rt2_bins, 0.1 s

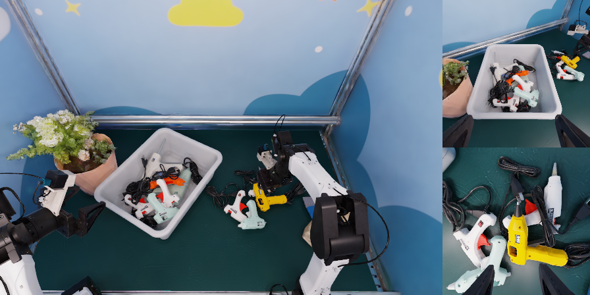R 365 -225 117, 21 21 -95, 34 -93 -13, 51. L 188 275 324, 79 -45 -43, -50 -87 1, 91. Camera -136 -52 895, 65 -1 -76, 0 -100 1

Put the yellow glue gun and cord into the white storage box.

0 129 129 120 128 127 128 113 128 128 128 128 128 128 0
